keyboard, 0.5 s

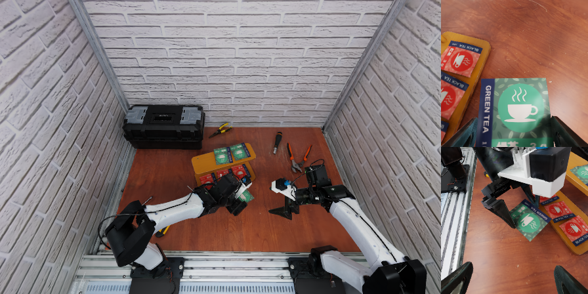R 203 746 321, -80 58 15, 19 1 98, 89. L 78 818 363, 54 75 39, 58 1 -81, 77. Camera 931, 0 79 61, 100 0 0

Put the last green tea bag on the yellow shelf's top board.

L> a28 r58 w28 i1 q20 x5
